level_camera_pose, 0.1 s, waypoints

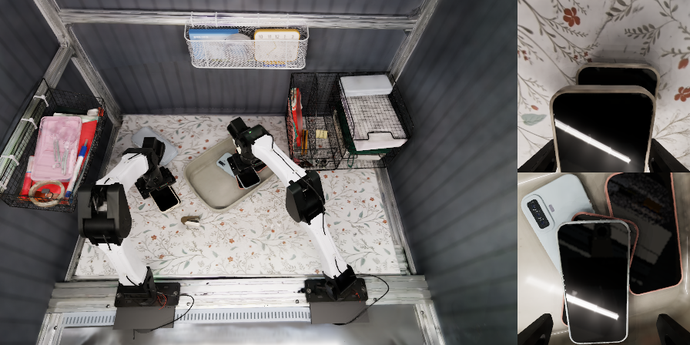R -26 910 556, -7 98 20, 89 -2 45, 89. L -358 948 470, -11 99 5, 80 6 60, 75. Camera 992, 2 87 50, 100 -2 0
R493728389493598520589498545089 L411737367489599505580506560075

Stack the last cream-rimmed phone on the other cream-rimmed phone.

R493730387494599516588498547089 L411737372489599513580501560034
